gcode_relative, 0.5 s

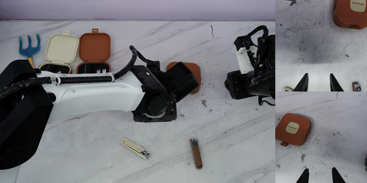R 368 -259 108, 61 16 -78, 25 -97 0, 38. L 299 -40 73, 46 -5 -89, 2 -100 7, 36. Camera -119 -3 724, 59 1 -80, 1 -100 -1

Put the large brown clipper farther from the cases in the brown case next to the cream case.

T1 G91 G1 X0.0 Y0.0 Z0.0 A0.0 B0.0 C0.0 S38.9
T2 G91 G1 X-88.9 Y-91.9 Z-9.4 A2.0 B-1.3 C0.8 S46.2
